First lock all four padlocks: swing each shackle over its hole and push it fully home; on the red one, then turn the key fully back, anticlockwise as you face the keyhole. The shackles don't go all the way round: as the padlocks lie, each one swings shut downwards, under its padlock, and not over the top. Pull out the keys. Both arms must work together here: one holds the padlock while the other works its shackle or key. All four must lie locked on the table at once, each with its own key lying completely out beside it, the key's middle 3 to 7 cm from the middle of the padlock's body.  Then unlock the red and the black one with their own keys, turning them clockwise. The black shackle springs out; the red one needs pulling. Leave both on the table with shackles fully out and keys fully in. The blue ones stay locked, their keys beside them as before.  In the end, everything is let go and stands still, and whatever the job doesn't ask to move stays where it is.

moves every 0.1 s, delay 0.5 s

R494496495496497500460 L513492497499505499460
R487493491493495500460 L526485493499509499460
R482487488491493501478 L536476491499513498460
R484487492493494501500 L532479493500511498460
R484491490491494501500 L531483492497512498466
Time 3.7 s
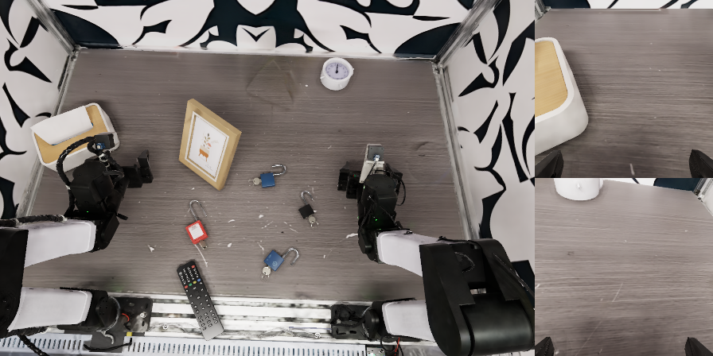C571 R563683327518549585598483488086 L409681332493546588600503506086

R483496486488493500500 L533485491496512499485
R480492484487492501500 L541477491497515498500
R484491489490494501500 L533477495499512498500
R485491488489494501500 L532478494498512498500
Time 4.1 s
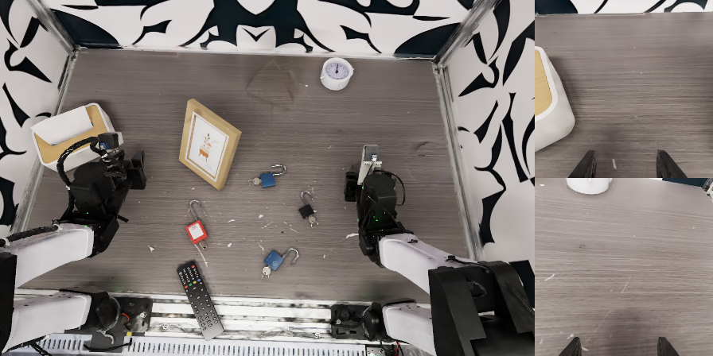C571 R559679325514553584598483494055 L416675330502545589600502497027

R484494485487493501500 L534480492497513498500
R481490482487492501500 L541475490497515498500
R484490486490494501500 L532476494499512498500
R484492485490494501500 L532476493499512498500
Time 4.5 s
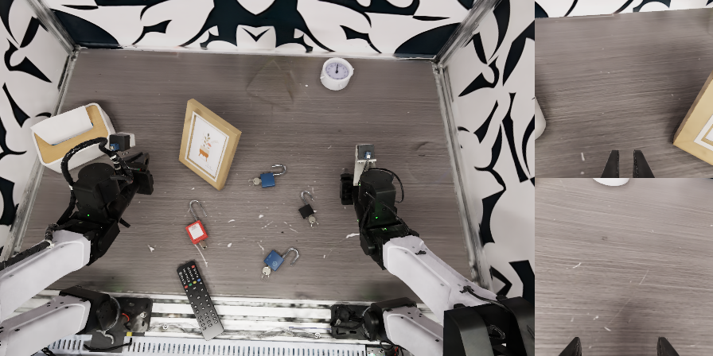C571 R554677321508561579599484503055 L426670327513548587599501484013

R484495484488494500500 L534477491498513498500
R481493483487493501500 L541472489498515498500
R485491487491494501500 L533473493500512497500
R486495485491495501500 L532473492499512497500
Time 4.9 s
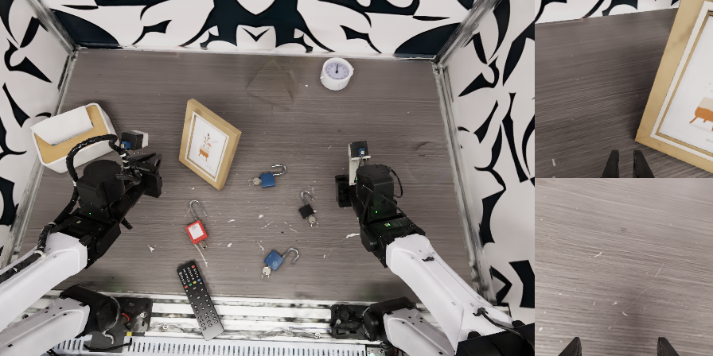C571 R549675318502569572598485512055 L436665324525550583596499472013

R485500483489494501500 L533474490498513498500
R481500482488493501500 L541469488498515497500
R484498488491495501500 L533472491500512497500
R484503486489495501500 L532475490499512498500
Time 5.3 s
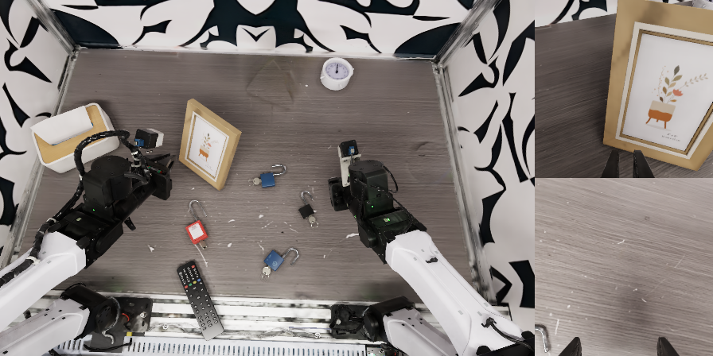C571 R544674314497578563597486521055 L447659321536552577591497459013

R484508484488494500500 L533477489498512498500
R481510482486493500500 L541471488497514498500
R485507486489495500500 L533476491498512498500
R485506486489495500500 L532478490497511498500
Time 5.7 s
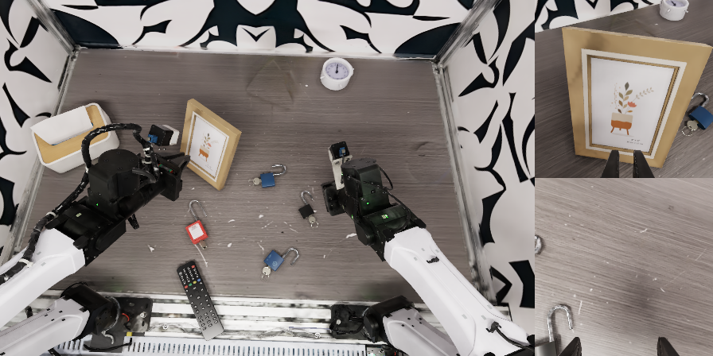C571 R539674310493583556595488529055 L457653318546553571586494448013

R485506485489495500500 L533480488497512499500
R482507483487494500500 L539476487497513498500
R485506485489496500500 L532477490498511498500
R488505486490497499500 L527480491498509498500
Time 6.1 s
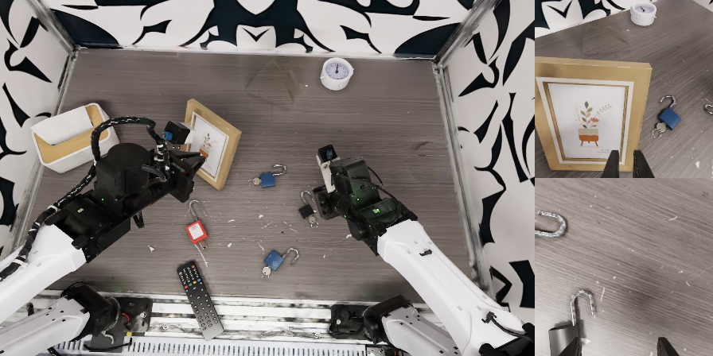C571 R534676307490588546593491537055 L466646316554553565579493440013

R490504487491497499500 L524483491497508499500
R490504488491497499500 L524483491498508498500
R491503489492498500500 L521484492498508498500
R493503490493499500500 L517485493499506498500
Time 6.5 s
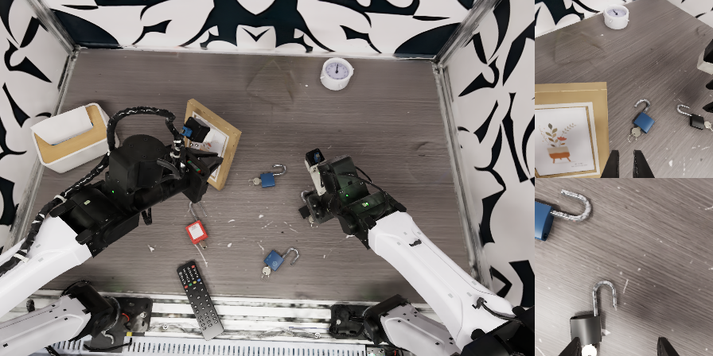C571 R529679303488592537590494544055 L476641313561555557572491431013

R495502491494499500500 L516486494499506498500
R495502492494499500500 L515487494499505498500
R495501492494499499500 L514487494499505498500
R494501492494499499500 L514487494500505498500
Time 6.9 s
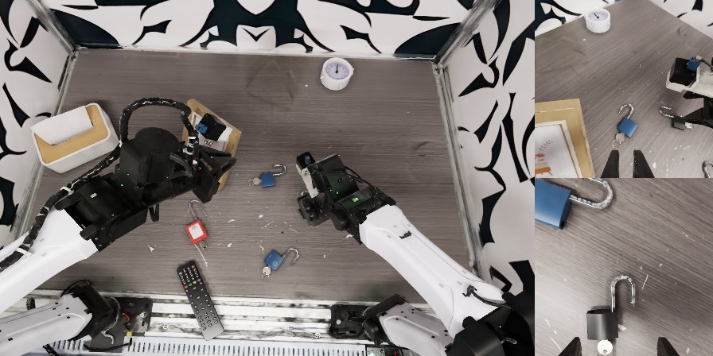C571 R526680301487594531588496547055 L481638311565556552568489427013

R495501492495499499500 L514486494500505498500
R497501493495500500500 L512487496500504498500
R498500494496501500500 L509489497500503498500
R499500495496501500500 L507490497500502498500
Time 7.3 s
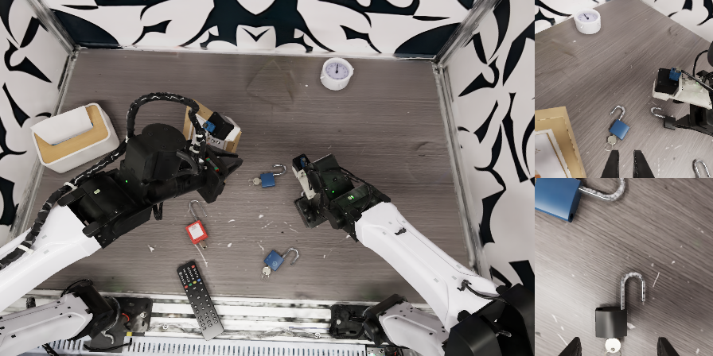C571 R525681300487595527587498549055 L484637310566557548565488425013

R499499495497501500500 L506491497500502498500
R499499495497501500500 L506491497501502498500
R499499496 L507490498501502498500
R500500497 L506491498501502498500
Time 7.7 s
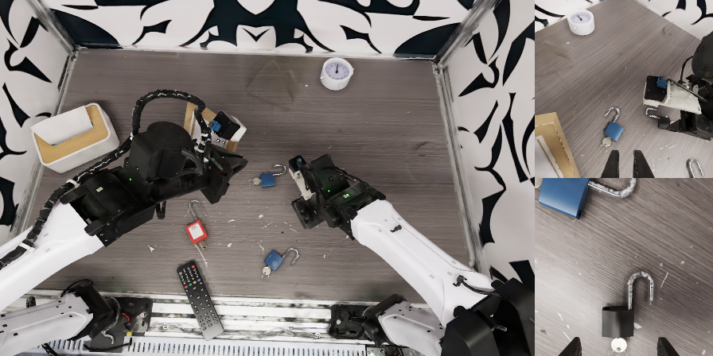C571 R524681299487596525586498550055 L486635309567557547564487424013

L504494499
L501498499
hold
hold
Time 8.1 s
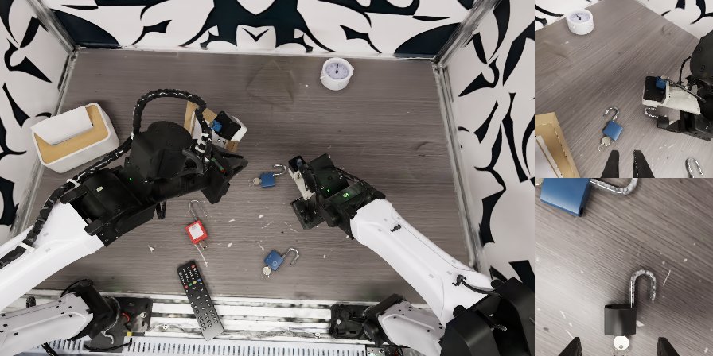C571 R523681298487596524587499550055 L487634309568557546563487423013

hold
R501506499
R503512498
R503518498
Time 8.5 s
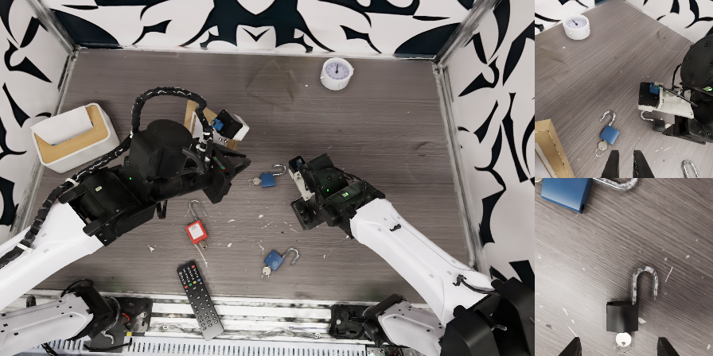C571 R523681298487597523587500549055 L488633308569556546562487423013

R503522498
R502518500
R500515503
R499512504
R500513503
R501511502
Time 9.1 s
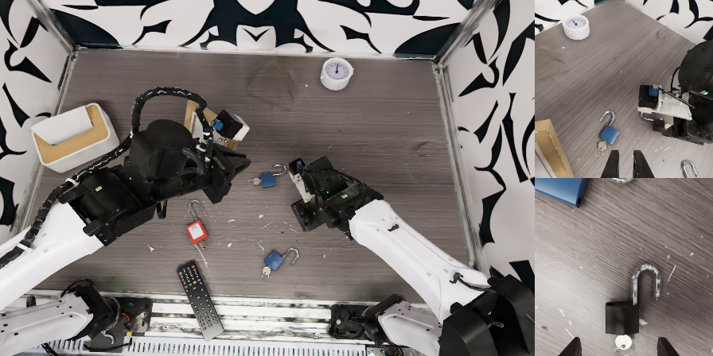C571 R524686296488597521587500549055 L488633308569556545562487423013

R501511502
R500511502
R501512502
R501509501
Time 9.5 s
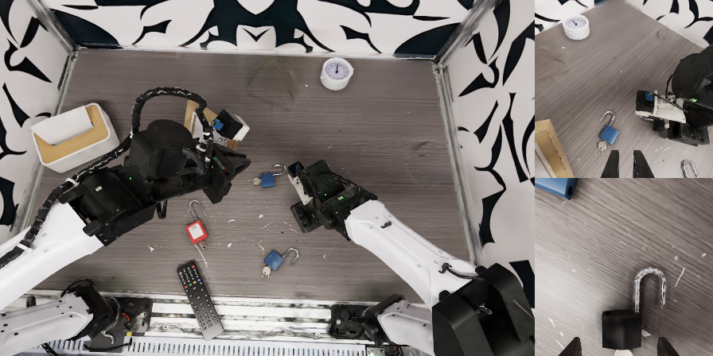C571 R524688297488597522587500549055 L488633308569556545562487423013

R502506501
R502504500
R502504500
R502504499
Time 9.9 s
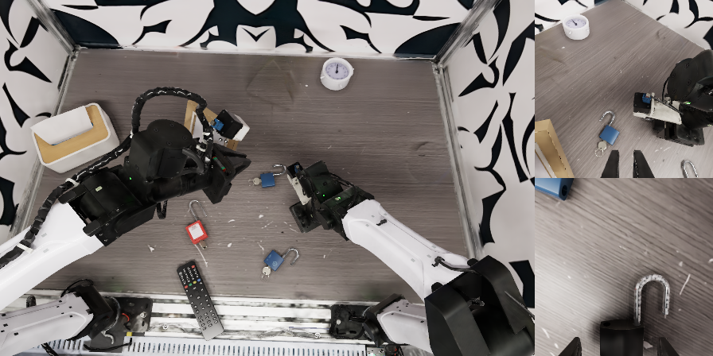C571 R523691298488597522587500549055 L488633308569556545562487423013

R503504499
R503504499
R501502500
hold
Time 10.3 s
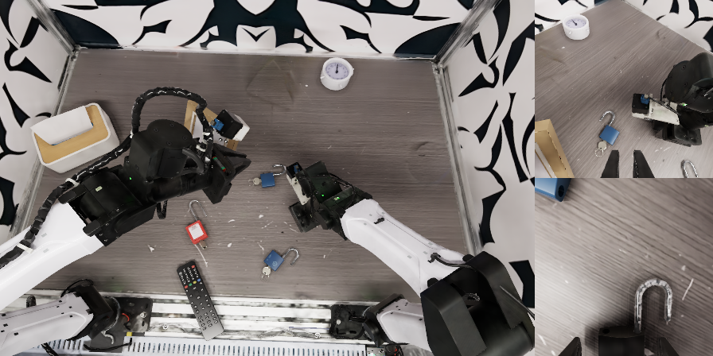C571 R523691298487597523587500549055 L488633308569556545562487423013

hold
R500500500500499500460
R501500500500499500460
R501500499500499500463
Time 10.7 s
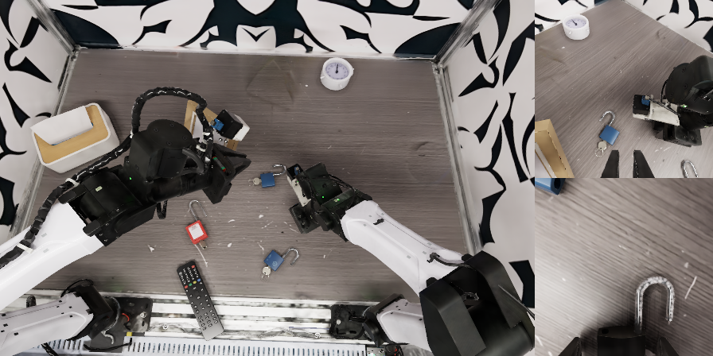C571 R523692298487597523587500549055 L488633308569556545562487423013

R501500499500499500469
R501500500500500500469
R501500500500500500469
R501485499
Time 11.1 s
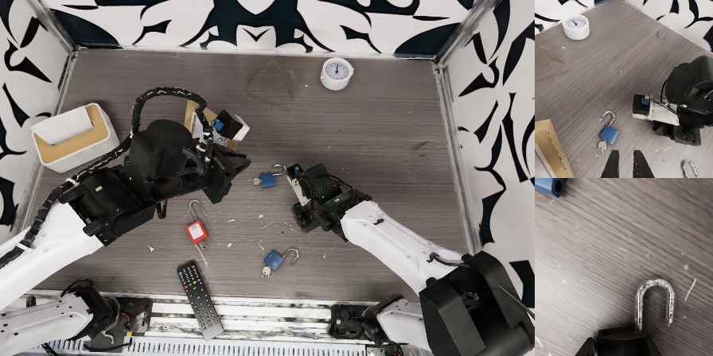C571 R523692298487596523587500550031 L488633308569556545562487423013

R501470499
R501471499
R498461504502499501490
R498459504503498502490 L500500500
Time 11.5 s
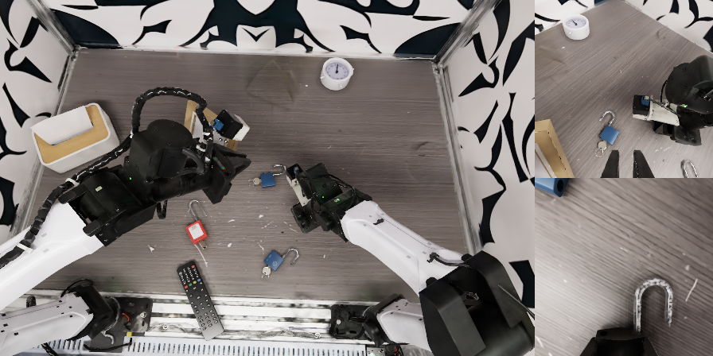C571 R523692298487596523587500550031 L488633308569556545562487423013

R497461504505496504490 L501500501
R495463505509494507490 L502500501
R492470507512492509490 L503500501
R490474509514490510490 L503501502
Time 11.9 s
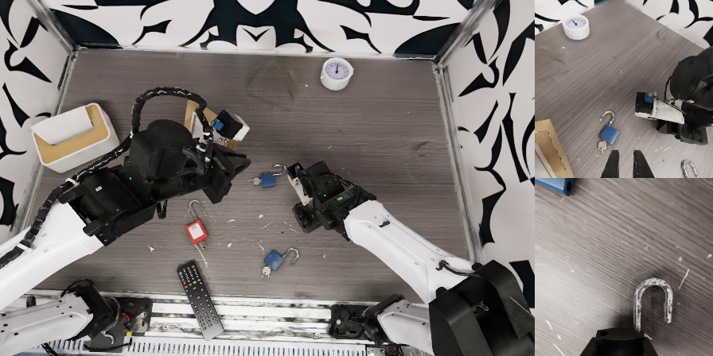C571 R524687297487597522586500550031 L488633308569556545562487423013

R488478511516488511490 L504501503
R486478513518487511490 L504501504
R484476516521487512490 L505501505
R482473518523486512490 L505501506
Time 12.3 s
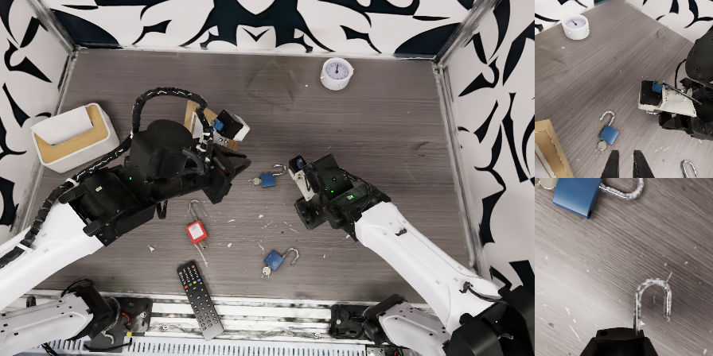C571 R523677299480594528583501555031 L488633308569556545561487422013

R482471520524486512490 L505500506
R481469521525486512490 L505499506
R481467521527487512490 L506498506
R481466520528487511490 L506499507
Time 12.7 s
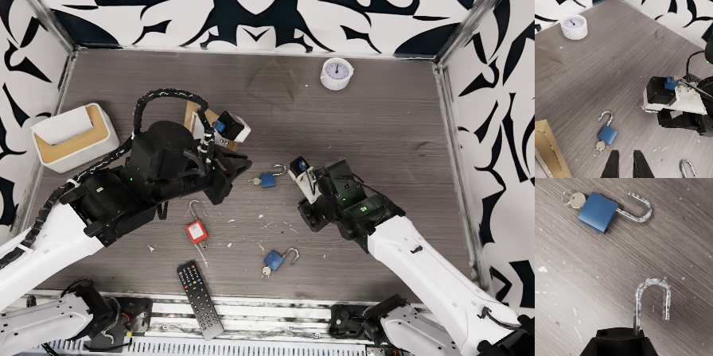C571 R521675300470588537577500564031 L489634308569556545561486422013

R481464521529487511490 L506499508
R481462522530486511490 L505499508
R481461522531487510490 L505498508
R481459521532487510490 L506498507
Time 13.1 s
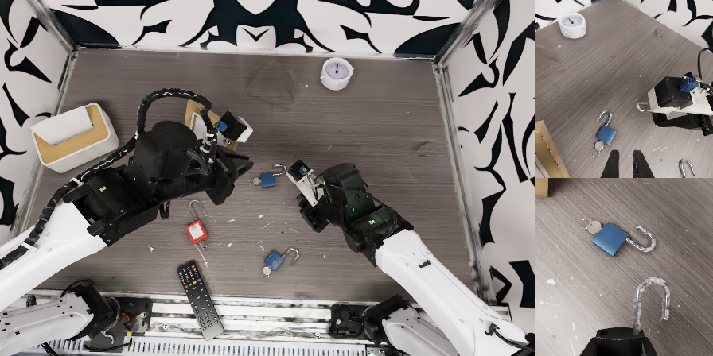C571 R519673302458578547568493573031 L490634308570557544561486422013

R481456521533487509490 L506498507
R481454521534487509490 L506498508
R482454521535487509490 L506498509
R482456519534487508490 L506497509
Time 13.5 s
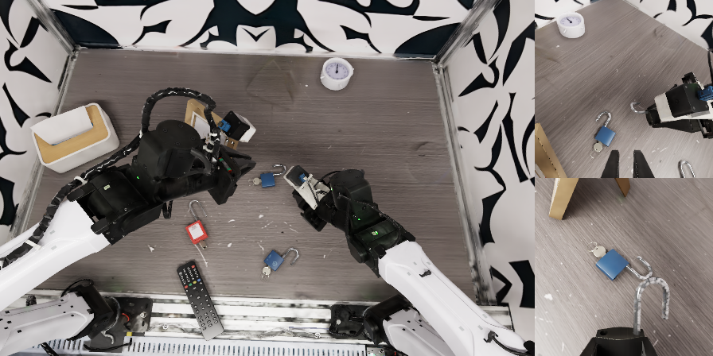C571 R516670306449566555560481578031 L490634308569557544561486422013

R483458518534488507490 L506497508
R483456517535489507490 L506497508
R483454516537489506490 L506497508
R484454515537490506490 L506497509
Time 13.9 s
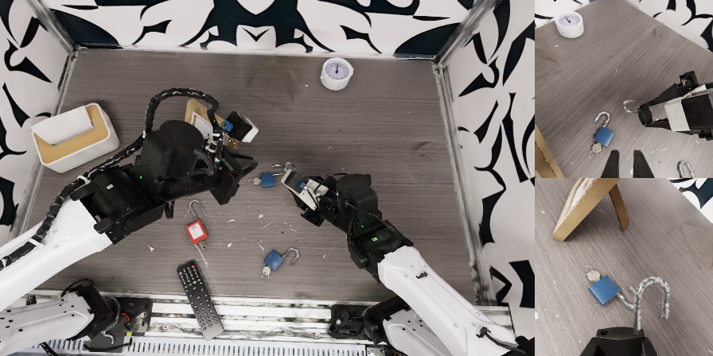C571 R513666309440551562553467578031 L491634308569557544561486422013

R488456512530492506490 L506497509
R489457511529493506490 L506496509
R491458509528494506490 L506496508502499498500
R491463508527494505490 L506496508502499498500
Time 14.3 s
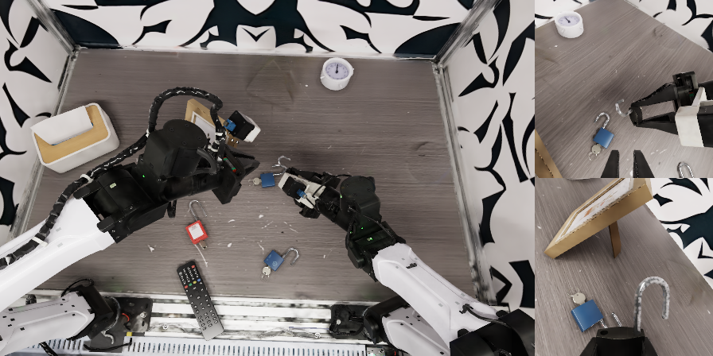C571 R509663313432534565544448573031 L492635308569558543561486422013

R493467506522496504490 L505496508502499498500
R494465505522496504490 L506496508
R494465506522496504490 L506496508
R493468506523496504490 L506496508502499499500
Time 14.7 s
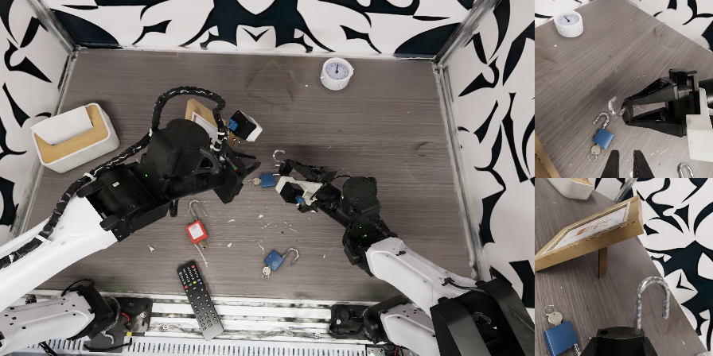C571 R507658316428522566540436565031 L493635308569558543561486422013

R494469507522497504490 L505497507
R495468505519497505490 L503497504
R496467504516498505490 L501498503
R497469504513499505490 L501498503
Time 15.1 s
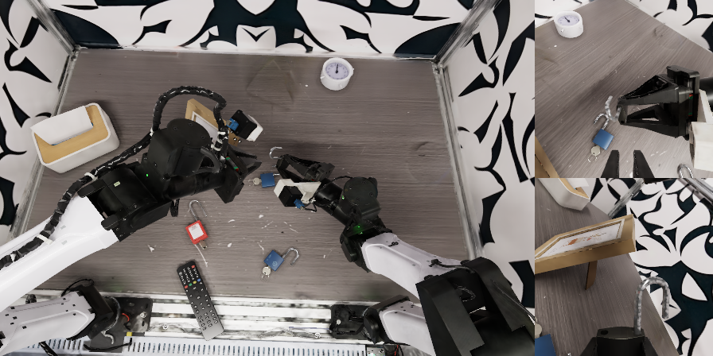C571 R506656317425513565537427557031 L493635309569558544561486422013

R497472504510500505490 L501499502
R498475504509500505490
R498476504508500504490
R498478504507500504490
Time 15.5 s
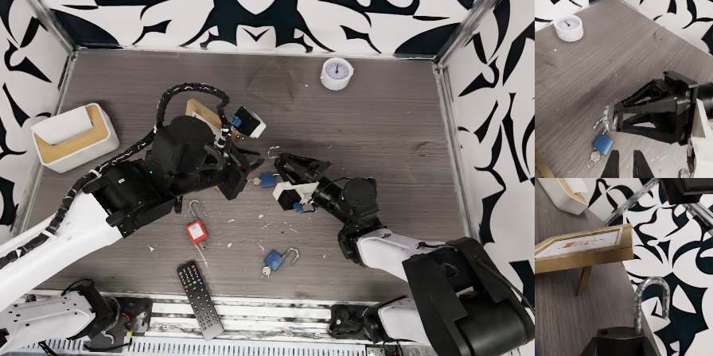C571 R505655318423507563535421551031 L494634310570557544561486422013

R498483503505500503490
R499489501503500502490
R500495500
R501497500
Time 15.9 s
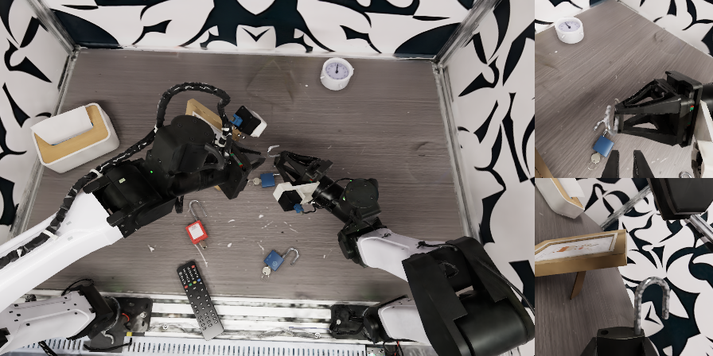C571 R504651318423502563536419547031 L495634310570556545561486422013

R500498500
hold
hold
hold
